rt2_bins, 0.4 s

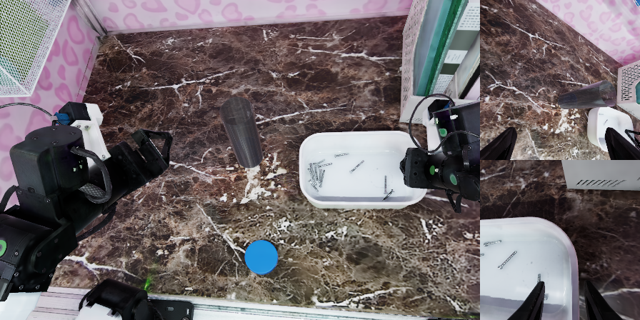R 294 -209 55, 47 16 -87, 2 -99 -17, 41. L 241 246 229, 77 -19 -61, 20 -84 51, 92. Camera -4 -2 710, 42 17 -89, 7 -98 -16

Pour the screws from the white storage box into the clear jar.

0 128 128 128 128 128 128 144 128 128 128 128 128 128 0
